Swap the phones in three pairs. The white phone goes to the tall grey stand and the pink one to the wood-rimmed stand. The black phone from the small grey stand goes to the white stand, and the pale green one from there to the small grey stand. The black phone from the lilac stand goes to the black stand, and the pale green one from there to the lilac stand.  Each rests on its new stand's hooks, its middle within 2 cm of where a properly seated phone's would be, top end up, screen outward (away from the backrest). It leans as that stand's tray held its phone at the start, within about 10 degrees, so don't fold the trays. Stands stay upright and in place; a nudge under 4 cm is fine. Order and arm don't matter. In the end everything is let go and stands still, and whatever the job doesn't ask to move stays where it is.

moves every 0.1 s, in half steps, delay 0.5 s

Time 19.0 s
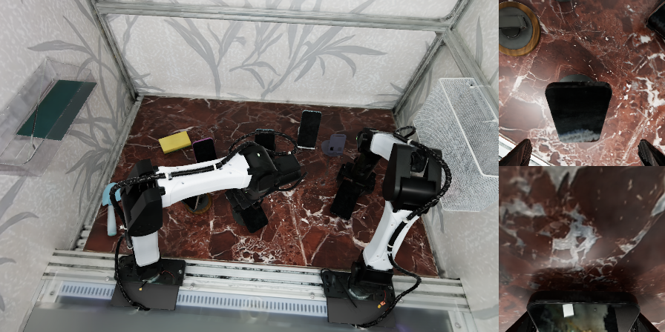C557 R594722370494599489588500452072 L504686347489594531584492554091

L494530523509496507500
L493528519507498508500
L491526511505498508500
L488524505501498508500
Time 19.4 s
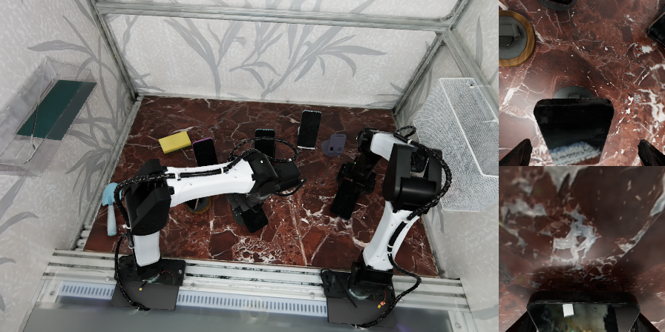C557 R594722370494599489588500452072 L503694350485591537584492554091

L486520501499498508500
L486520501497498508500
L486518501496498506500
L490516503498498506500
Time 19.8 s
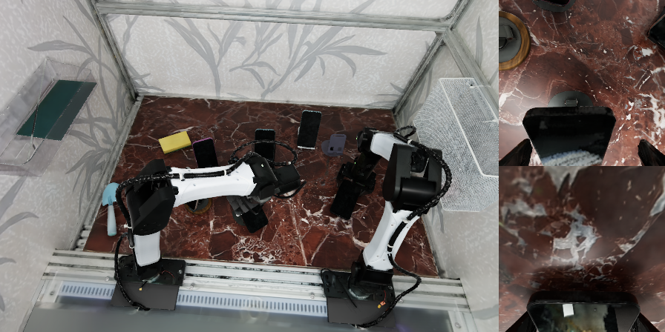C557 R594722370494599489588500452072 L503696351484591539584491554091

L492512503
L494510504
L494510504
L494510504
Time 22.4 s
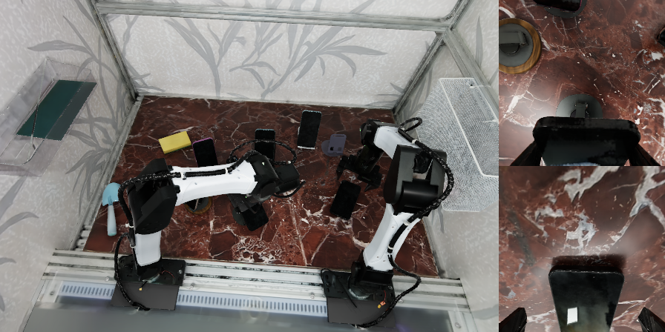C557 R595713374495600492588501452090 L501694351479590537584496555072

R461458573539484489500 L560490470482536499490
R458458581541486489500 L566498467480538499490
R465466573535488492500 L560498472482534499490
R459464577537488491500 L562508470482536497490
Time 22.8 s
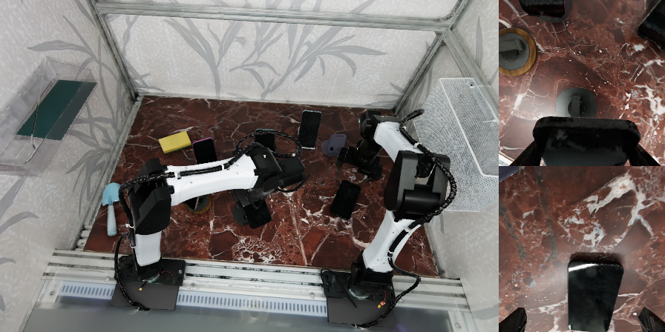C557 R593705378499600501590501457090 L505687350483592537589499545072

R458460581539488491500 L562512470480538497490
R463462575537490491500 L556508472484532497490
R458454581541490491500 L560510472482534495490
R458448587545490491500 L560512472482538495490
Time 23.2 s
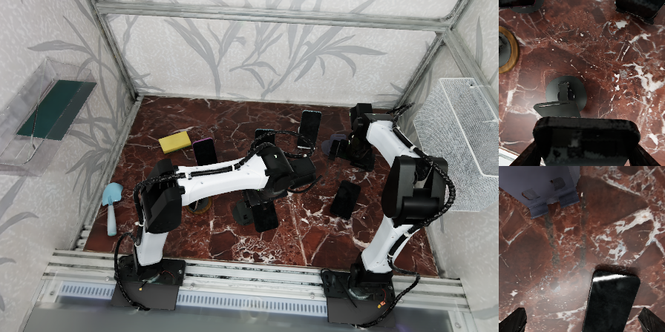C557 R585700386503598517594503467090 L514688348487594532596503529072

R460446587545490491500 L558508474481536493490
R454438591549490491500 L558514474479538493490
R450434594551490490500 L556516472479540493490
R454438589547490491500 L552512474481538493490
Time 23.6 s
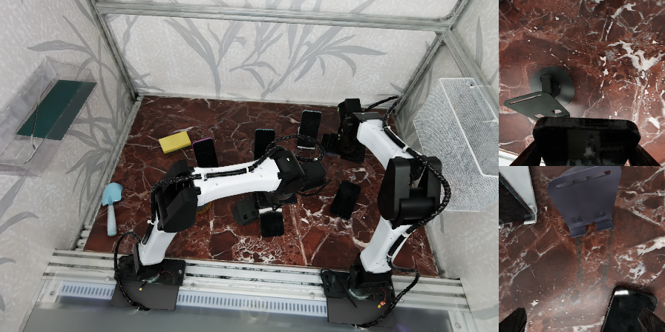C557 R579698392504596527596504473090 L520692346489596527598507517072

R450436592549490491500 L552518474477542494490
R450438594551490488500 L554522476476546494490
R454448585547490489500 L552526476472550494490
R459458577541492491500 L545530479470552494490
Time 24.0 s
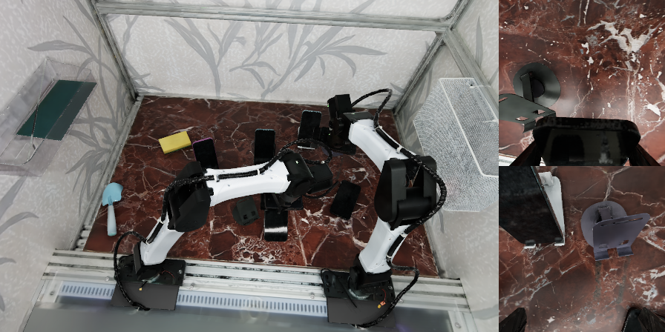C557 R572694400506591541598503479090 L526697344490597521600510502072

R476470562532496494500 L537526479468554494490
R488482551524498496500 L529522486468552494490
R493490541518500497500 L521516488470550494490
R493494537514500497500 L511514487468550496490
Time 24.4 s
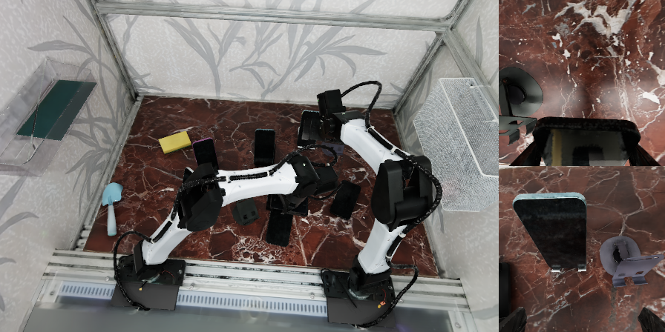C557 R565687408506582557599502486090 L531703342491599513598511484072

R492496533514500497500 L505508482470546496490
R490496533512500497500 L503502482472540496490
R490494529512498499500 L503504482480528495490
R492490523510498501500 L507506481486518495490
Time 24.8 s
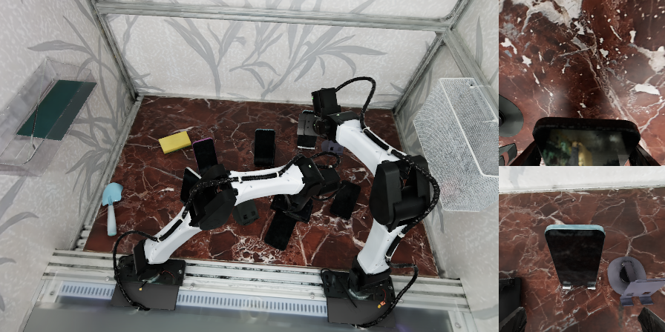C557 R562683413507575565599501488090 L536711342492600501590508458072

R497486514508500501500 L509508483490512495490
R499488508 L509512483490508495490
R500494504 L507516483490506495490
L507518483492504497490
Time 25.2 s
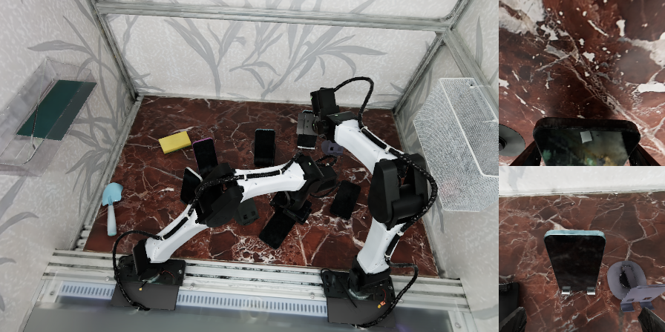C557 R561684415508574567599500488090 L535716342489599492581504442072

L507516485492502495490
R500504498 L509512487492502495490
R500504496 L509508487492502495490
R500504496 L511504487494502494490
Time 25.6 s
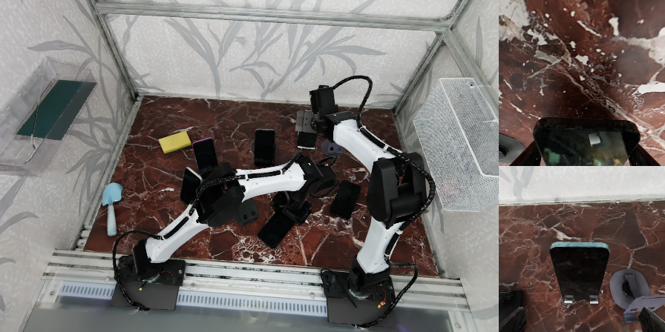C557 R561682417507571570599501489090 L535718341489599491579503439072

R500504498 L509502487494502494490
R500504498 L507500485492502497490
R500504498 L505498486492502497490
R500504498 L505496486492502497490
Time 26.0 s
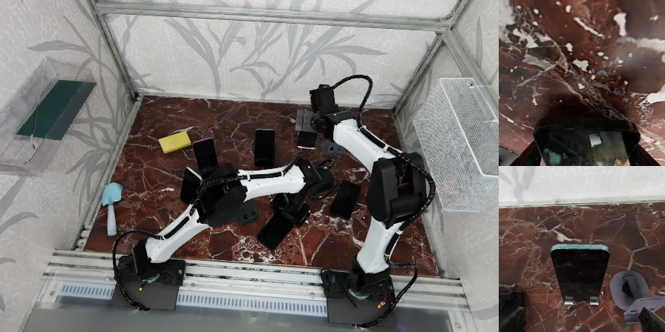C557 R561682417507571570599501489090 L535720341489599491579503438072

L507494485492502497490
L507494485492502497490
L505494488494502496490
L503494492
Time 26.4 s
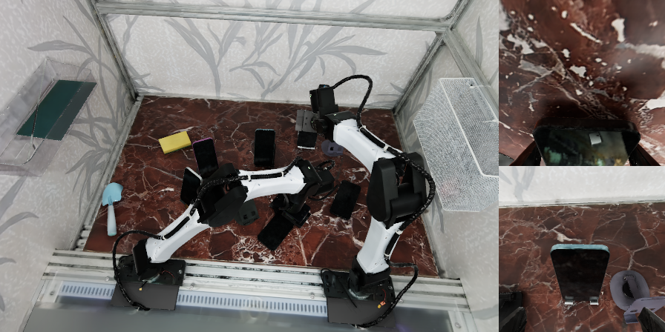C557 R561682417507571570599501489090 L535721341489599491579503438072

L504494494
L502494496
L502494498
L500494500
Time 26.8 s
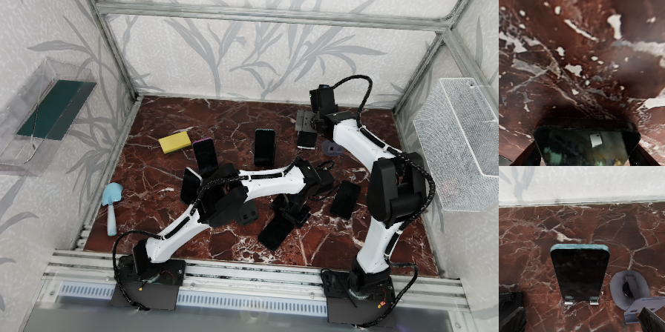C557 R561682417507571570599501489090 L535721340490599489579501438072

L500494500
L500494502
L500494502
L500494502
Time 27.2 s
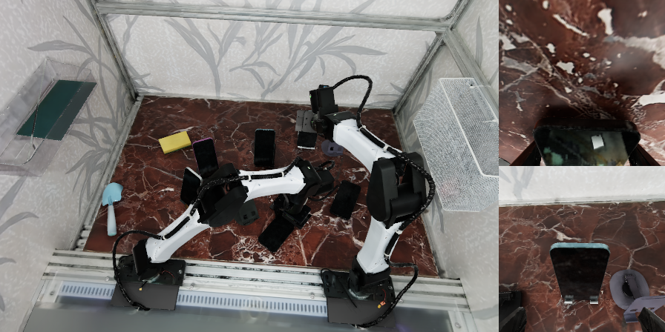C557 R561683417507572569599501489090 L536721340491599488578499438072

L502496502
L502496502
L502496502
L502496502
L502496502
L502496502
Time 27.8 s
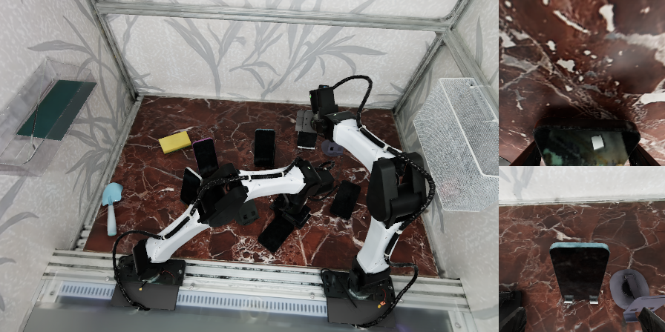C557 R561683417508572569599501489090 L535721340490599487578500438072

L502496502
L502496502
L502496502
R506506524506500502500 L502496502
R509514547510502503500
R509512547510502503500
R508514552508502503500
R511508549508500503500
R510506553510500503500
R511510545508500503500
R511512537506500502500
R510506533506500502500
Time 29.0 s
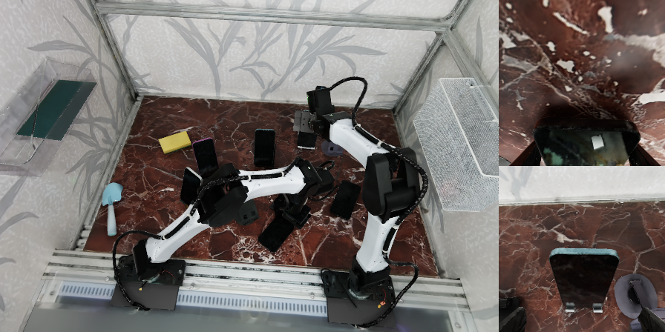C557 R560687421507572569599501489090 L536721340491599487578500438072

R510500529508500501500
R512496525508500501500
R510498521506500500500
R509502519
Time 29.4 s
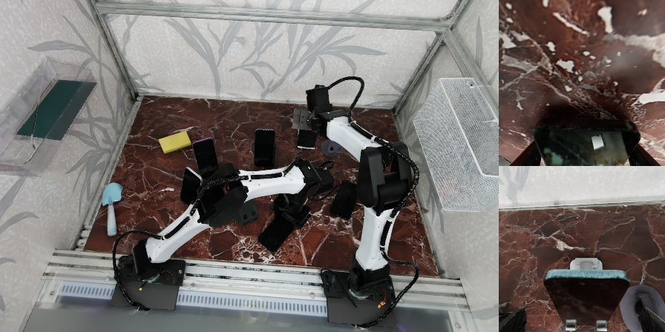C557 R560691427507572570599502488090 L536721340491599487578500438072

R509506517502500498500
R509504513
R511498513
R511496509
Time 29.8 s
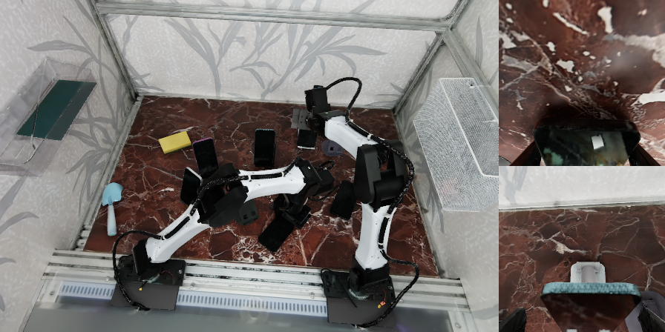C557 R560693429507571570599502488090 L536721340491599487578500438072

R513496507
R512498505
R512498505
R512498505
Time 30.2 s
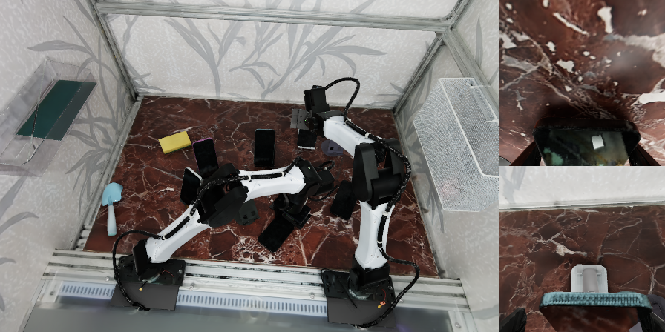C557 R559695430507571570599502488090 L536721340491599487578500438072

R510498505
R506498504
hold
hold
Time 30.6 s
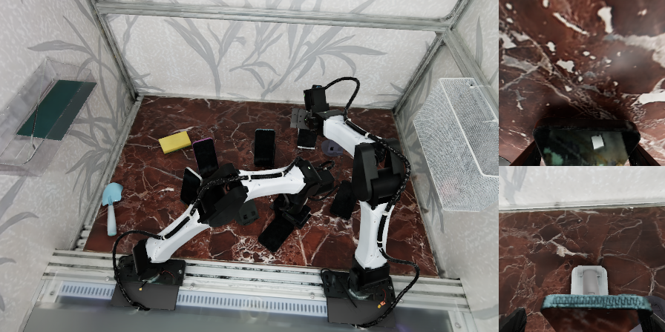C557 R560694431507571570599502489090 L536721340491599487578500438072

hold
hold
hold
hold
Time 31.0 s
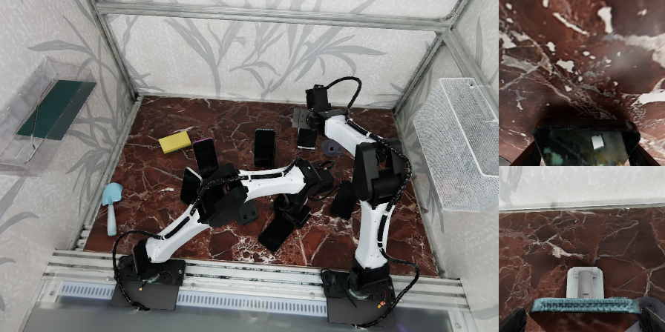C557 R561694431508571570599501488091 L536721340491599487578500438072

R498502500500500498460 L500500500500500500520
R500502500500500498460 L500500500500500500520
R498502498500500500460 L500500500500500500518
R498502498500500500460
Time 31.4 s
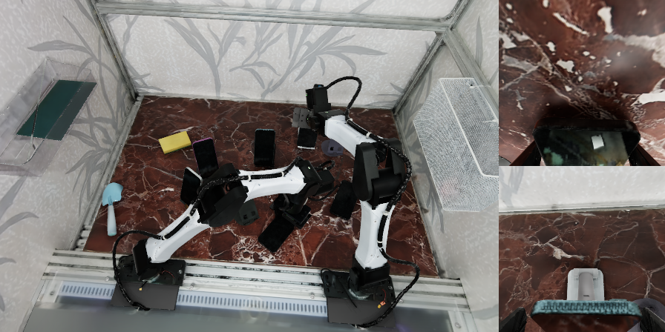C557 R561694431507571570599501488091 L536721340491599488578500438072

R498502498500500500460 L498508498
R498502498500500500460 L498510498
R500492496 L487502489498500506500
R502482496498500498490 L479494479497500510500
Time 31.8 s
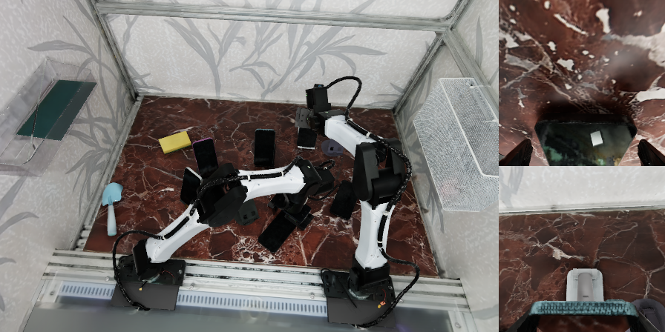C557 R561694431508570571599501488071 L536720340491599488578499438090

R504472496 L474472474499500508500
R504460498496500498490 L474450468
R504440502 L481422491511504491500
R503420508 L487404517523508480500
R487422485498494498490 L476408530525508478500
